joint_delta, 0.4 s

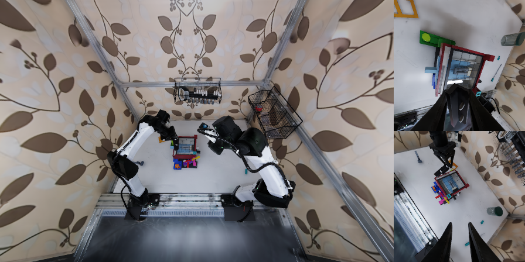R joints 48 79 120 -91 8 -14, 197 -124 405, 54 38 -75, 77 -58 26, 28. L joints -24 102 107 -77 16 -40, 344 109 238, 18 -38 -91, 20 -89 41, 34. Camera -140 -64 896, 64 2 -77, 1 -100 -2

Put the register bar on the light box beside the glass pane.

R750562327620896864501 L410520526598586307466
